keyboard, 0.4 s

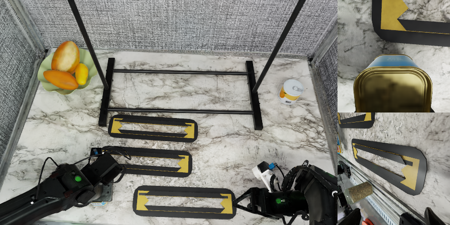R 221 814 159, -72 69 7, 70 72 -1, 76. L -212 839 213, -5 97 25, 100 5 1, 54. Camera 893, 0 87 50, 100 0 0

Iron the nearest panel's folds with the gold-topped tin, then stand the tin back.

R> d1 L> a5 f11 w1 q1 x11
